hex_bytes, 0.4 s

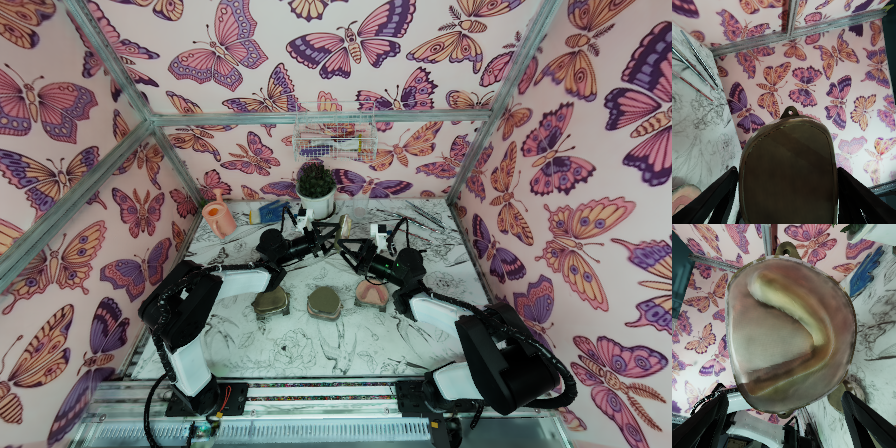R 15 565 375, -88 -6 47, 6 97 24, 95. L -3 559 427, 93 -14 33, -6 -97 -24, 84. Camera 798, -1 77 64, 100 1 0

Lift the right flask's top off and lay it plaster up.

8CB8198497F08177FD0008007FB8008008008005FC
